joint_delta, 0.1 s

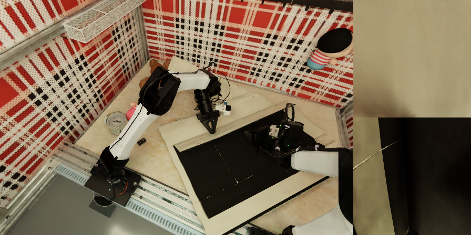R joints 14 98 36 23 -30 69, 368 -128 64, 54 64 -55, -37 -41 -83, 0. L joints -26 141 115 -80 43 21, 323 15 55, -49 -53 -69, -45 -52 72, 7. Camera -116 -7 700, 55 24 -80, 40 -92 0

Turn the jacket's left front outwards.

R510523514520511509500 L500500500500500500493
